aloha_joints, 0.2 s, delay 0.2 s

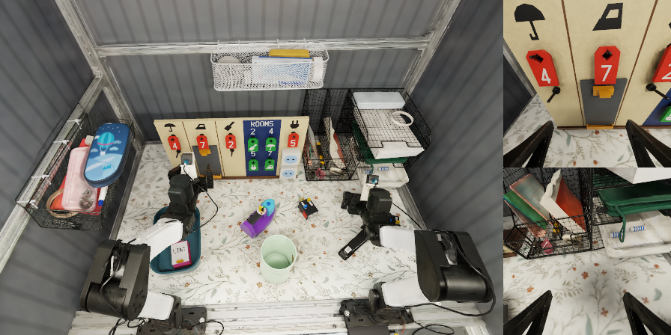R joints -5 84 23 30 4 6, 368 -340 83, 85 -12 -52, -18 -98 -7, 89. L joints -12 84 37 37 -13 2, 439 247 206, 98 1 -19, -1 -100 -6, 90. Camera -112 57 900, 61 -1 -79, -4 -100 -2
[-0.210, 1.471, 0.645, 0.648, -0.221, 0.042, 1.00, -0.085, 1.458, 0.395, 0.532, 0.065, 0.101, 0.98]

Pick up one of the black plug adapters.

[-0.210, 1.471, 0.645, 0.648, -0.221, 0.042, 1.00, -0.328, 1.285, 0.728, -0.468, -0.079, -0.050, 0.84]
